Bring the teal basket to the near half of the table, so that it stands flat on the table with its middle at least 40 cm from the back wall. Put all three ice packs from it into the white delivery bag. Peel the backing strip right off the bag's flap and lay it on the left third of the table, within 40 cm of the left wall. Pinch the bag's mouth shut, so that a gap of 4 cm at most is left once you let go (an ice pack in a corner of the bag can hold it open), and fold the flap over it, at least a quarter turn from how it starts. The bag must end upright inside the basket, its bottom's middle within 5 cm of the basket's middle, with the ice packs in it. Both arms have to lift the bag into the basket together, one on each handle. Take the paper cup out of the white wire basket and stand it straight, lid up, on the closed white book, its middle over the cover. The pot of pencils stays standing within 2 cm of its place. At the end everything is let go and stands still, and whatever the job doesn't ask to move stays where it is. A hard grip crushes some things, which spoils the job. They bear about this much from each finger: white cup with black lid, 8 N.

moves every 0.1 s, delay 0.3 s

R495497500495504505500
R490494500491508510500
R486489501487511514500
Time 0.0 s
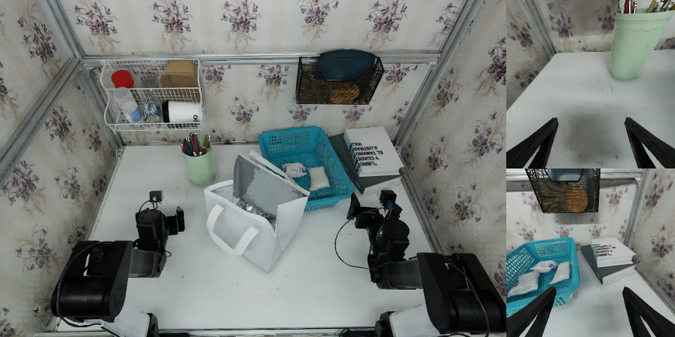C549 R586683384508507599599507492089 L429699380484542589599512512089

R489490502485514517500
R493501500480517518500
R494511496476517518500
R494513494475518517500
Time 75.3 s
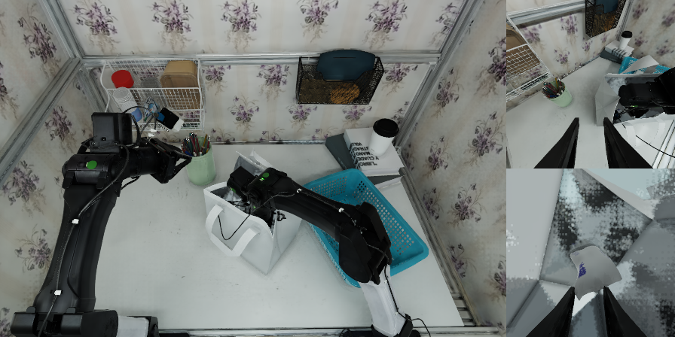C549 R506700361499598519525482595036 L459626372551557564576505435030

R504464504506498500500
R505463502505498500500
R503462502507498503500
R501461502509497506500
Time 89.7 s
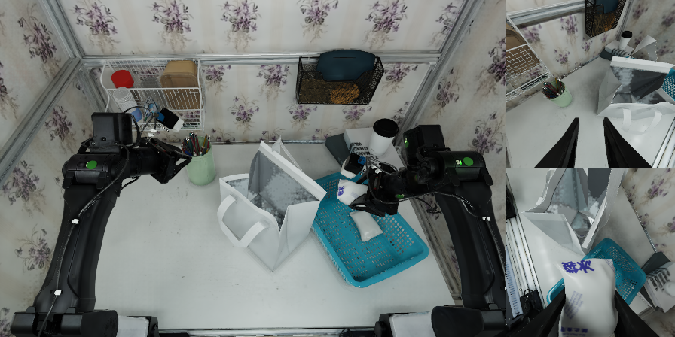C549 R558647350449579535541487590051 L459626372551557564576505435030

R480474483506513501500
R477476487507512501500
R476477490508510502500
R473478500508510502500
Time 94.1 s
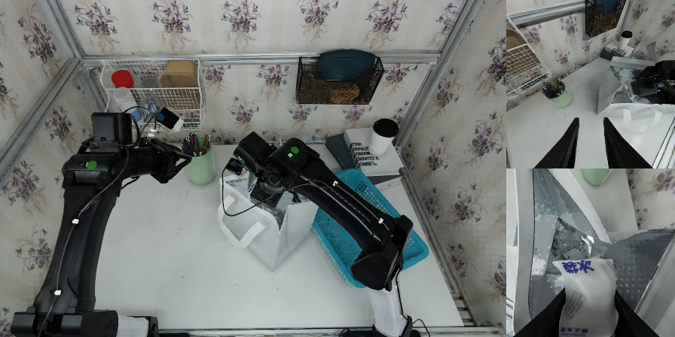C549 R510663367496589546548461579051 L459626372551557564576505435030

hold
R501508501498502502500
R502516502495503505500
R502522502492501506500
R500524501491499507500
R496523500492493506500
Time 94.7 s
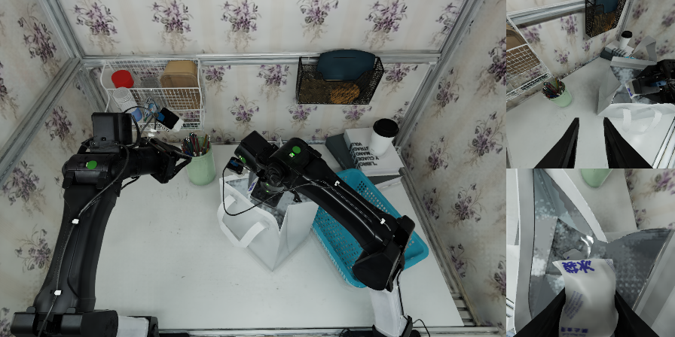C549 R510663367496589546548462579051 L459626372551557564576505435030

R494522497492486504500
R495521496492486499500
R498520496491488495500
R500524495491493492500
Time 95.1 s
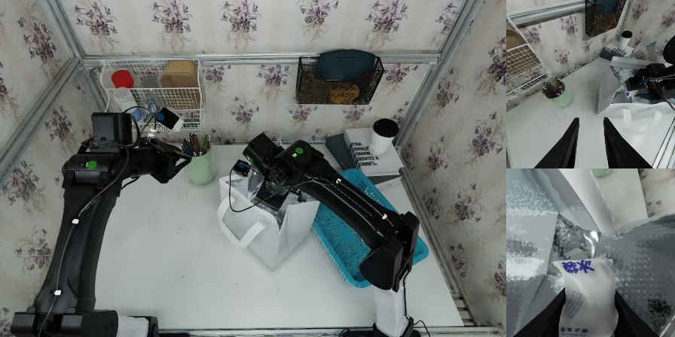C549 R513670368493592538549470582051 L459626372551557564576505435030

R503531495489496489500
R503542495488498491500
R503547495489499494500
R502547494490500496500
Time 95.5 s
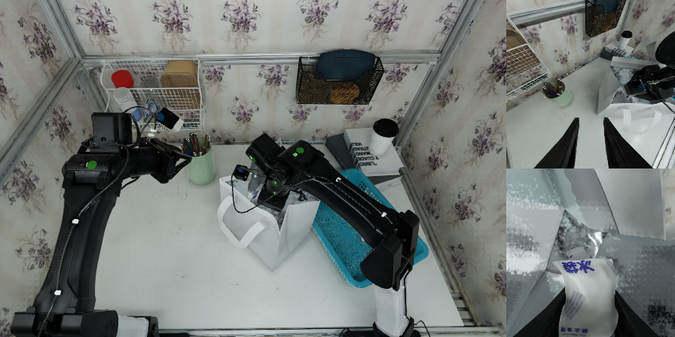C549 R513673368491594534541472587051 L459626372551557564576505435030

R500543495492501498500
R496533496495501500500
R495525497496500501500
R496521497496501501500
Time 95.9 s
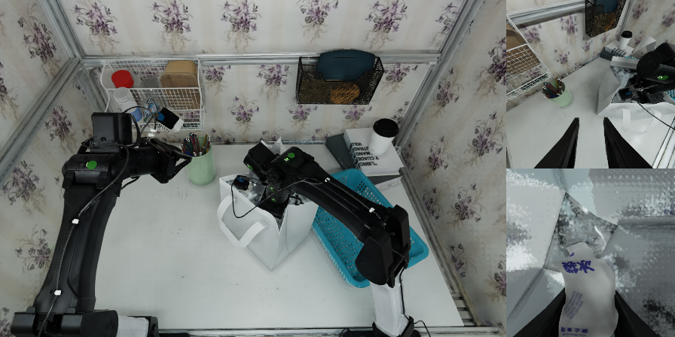C549 R515683367498596527539476589051 L459626372551557564576505435030

R497519496496501501500
R498520495496501500500
R500521493495502499500
R500519493496502499500
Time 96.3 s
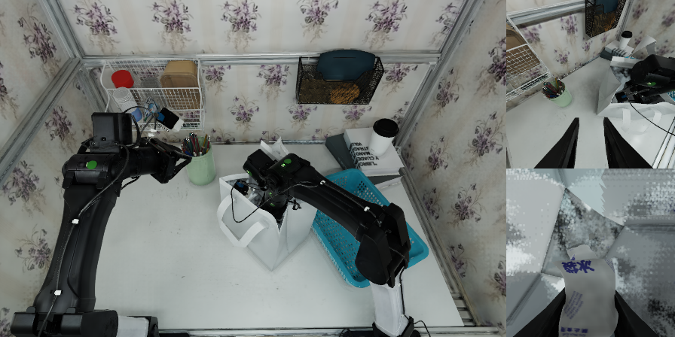C549 R514689367497596527539477589051 L459626372551557564576505435030

R499519493496502500500
R499518493496502499500
R499514493496502500519
R499510493496501500519
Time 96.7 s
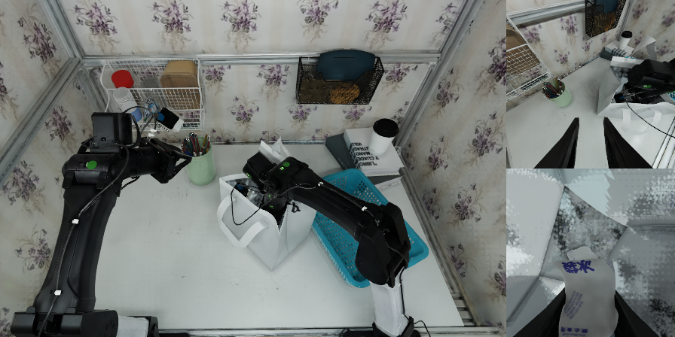C549 R514692367497596526539477589051 L459626372551557564576505435030

R500511492496501499512
R501511491495501499500
R501511491495501498500
R501510491495501498500
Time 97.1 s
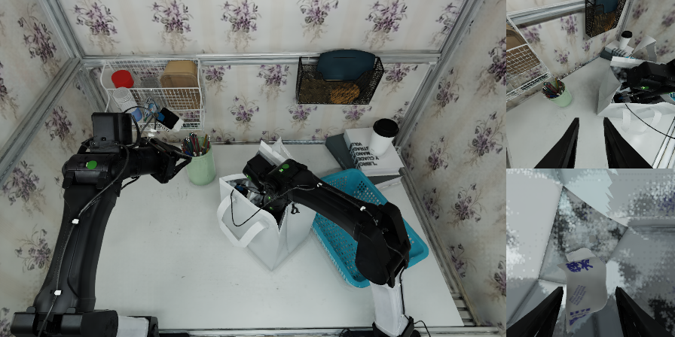C549 R513693368496596527540477589069 L459626372551557564576505435030

R501508493496500498500
R503508495496500498500
R502507496497500498495
R502506497498500498495
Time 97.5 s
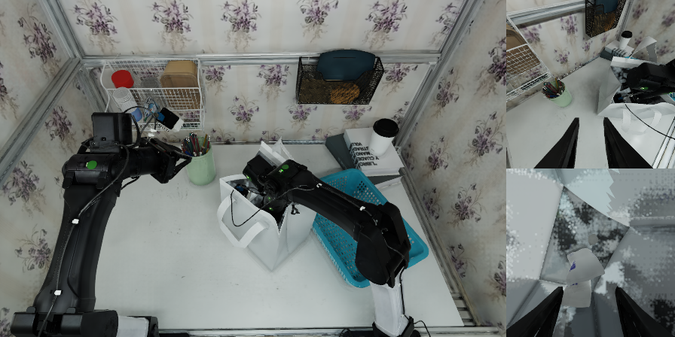C549 R513694367496597526542478588069 L459626372551557564576505435030

R501506499499500499490
R501505500499500499490
R500504500499500499490
R499501501500500500490
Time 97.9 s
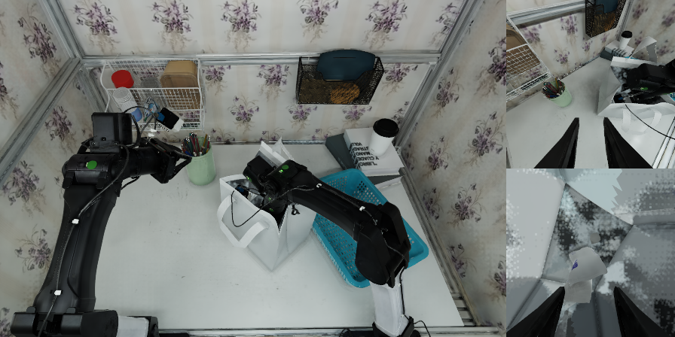C549 R514694366497597524542480589063 L459626372551557564576505435030

R499499501500500500490
R499498501501500501490
R499497501501500501490
R499497502501500501494
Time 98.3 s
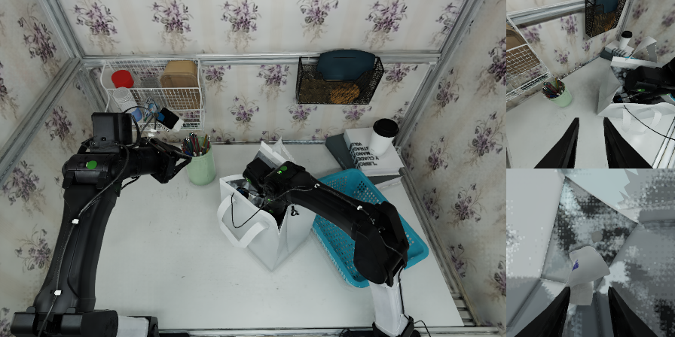C549 R514696365498597522541480589047 L459626372551557564576505435030

R499498501
R499498501
R499498501
R500498501
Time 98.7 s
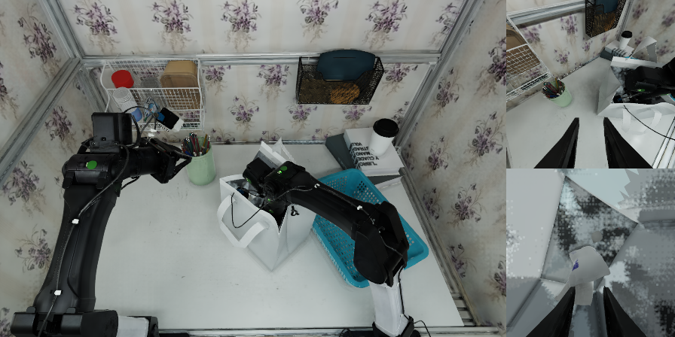C549 R514696365498597522541480589036 L459626372551557564576505435030

R500498500
R500498500
R500498500
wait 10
R500488501501499500500
R501477503501498500500
R501466504502497500500
R502463504502496499500
R504467500502497497500
R506470499501498495500
R502474499503498500500
